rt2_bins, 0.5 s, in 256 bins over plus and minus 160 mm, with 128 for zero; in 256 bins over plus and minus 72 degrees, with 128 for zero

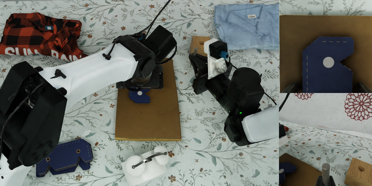R 427 -157 114, 88 46 -13, 47 -88 0, 7. L 404 -9 32, 36 0 -93, -1 -100 0, 79. Camera 3 -1 696, 48 -1 -88, 0 -100 1

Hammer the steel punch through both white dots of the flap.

0 128 128 128 128 128 128 255 123 147 174 126 125 127 35
